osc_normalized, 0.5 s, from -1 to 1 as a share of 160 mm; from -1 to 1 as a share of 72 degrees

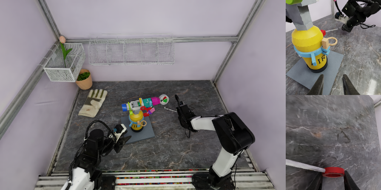R 388 -257 36, 63 -39 -67, 5 -84 54, 37. L 202 142 164, 57 -74 -36, -80 -61 0, 30. Camera -110 67 878, 63 -2 -77, -2 -100 0

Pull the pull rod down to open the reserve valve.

[-0.347, 0.419, -0.119, 0.219, -0.257, 0.131, 1.00, 0.004, 0.002, 0.001, 0.000, 0.000, 0.000, 0.34]
